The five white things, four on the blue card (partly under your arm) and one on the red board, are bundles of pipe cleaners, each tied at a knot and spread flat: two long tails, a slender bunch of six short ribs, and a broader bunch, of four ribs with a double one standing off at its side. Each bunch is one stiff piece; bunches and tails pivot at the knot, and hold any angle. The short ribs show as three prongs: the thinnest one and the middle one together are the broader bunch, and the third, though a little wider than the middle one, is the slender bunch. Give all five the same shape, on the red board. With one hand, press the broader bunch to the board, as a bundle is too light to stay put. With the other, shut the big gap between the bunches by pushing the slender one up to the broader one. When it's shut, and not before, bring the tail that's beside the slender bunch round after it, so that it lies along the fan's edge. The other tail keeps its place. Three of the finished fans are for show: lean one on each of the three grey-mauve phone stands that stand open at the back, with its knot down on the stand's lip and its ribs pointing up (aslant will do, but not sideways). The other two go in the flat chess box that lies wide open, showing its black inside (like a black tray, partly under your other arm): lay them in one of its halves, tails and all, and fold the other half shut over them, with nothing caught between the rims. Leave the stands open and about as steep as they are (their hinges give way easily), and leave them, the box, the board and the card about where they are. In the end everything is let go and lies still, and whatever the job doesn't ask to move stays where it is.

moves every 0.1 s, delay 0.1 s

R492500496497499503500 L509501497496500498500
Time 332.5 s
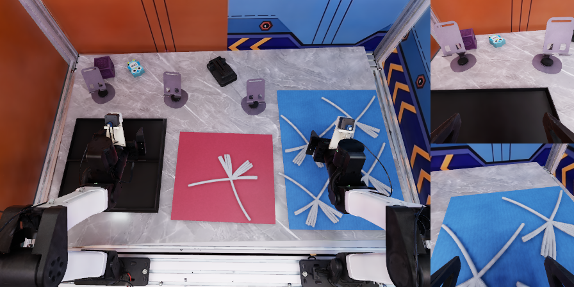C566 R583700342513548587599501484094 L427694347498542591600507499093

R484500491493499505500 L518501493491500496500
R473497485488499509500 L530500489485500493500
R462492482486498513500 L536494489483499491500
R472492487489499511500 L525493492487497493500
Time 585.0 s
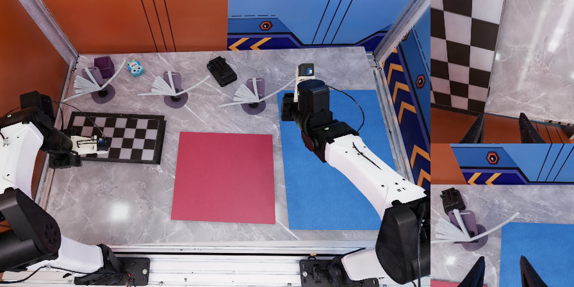C566 R552676362498558582600501502039 L397691322496600507515507401039

hold
hold
hold
hold
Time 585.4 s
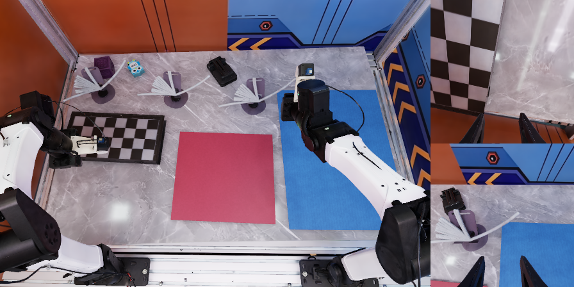C566 R552676362498558582600501502039 L397691322496600507515507401039

hold
hold
hold
hold
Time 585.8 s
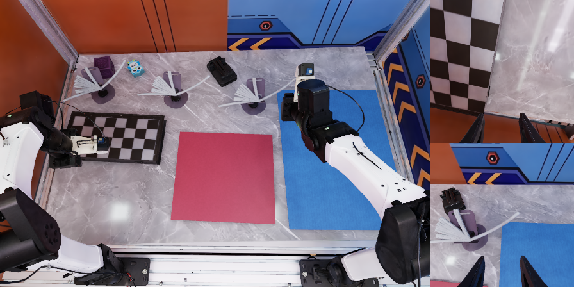C566 R552676362498558582600501502039 L397691322496600507515507401039

done
